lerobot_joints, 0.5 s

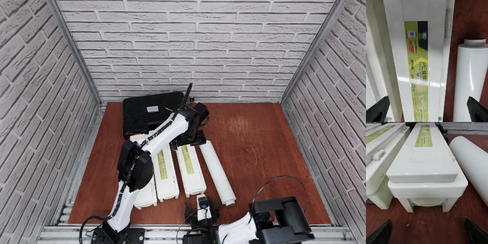R joints 96 107 37 0 69 70, 129 -10 37, 91 21 -35, 22 -98 -1, 97. L joints -39 123 119 -79 -2 -52, 345 31 139, 10 -4 -99, 21 -97 6, 97. Camera -111 63 885, 62 -1 -78, 0 -100 1
{"right_j1.pos": 95.8, "right_j2.pos": 107.0, "right_j3.pos": 36.8, "right_j4.pos": -0.5, "right_j5.pos": 68.6, "right_j6.pos": 69.5, "right_grip.pos": 99, "left_j1.pos": -38.9, "left_j2.pos": 123.4, "left_j3.pos": 118.9, "left_j4.pos": -79.1, "left_j5.pos": -2.1, "left_j6.pos": -51.8, "left_grip.pos": 99}

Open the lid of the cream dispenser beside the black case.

{"right_j1.pos": 95.8, "right_j2.pos": 107.0, "right_j3.pos": 36.8, "right_j4.pos": -0.5, "right_j5.pos": 68.6, "right_j6.pos": 69.4, "right_grip.pos": 100, "left_j1.pos": -39.0, "left_j2.pos": 125.0, "left_j3.pos": 118.8, "left_j4.pos": -79.8, "left_j5.pos": -4.1, "left_j6.pos": -51.9, "left_grip.pos": 100}
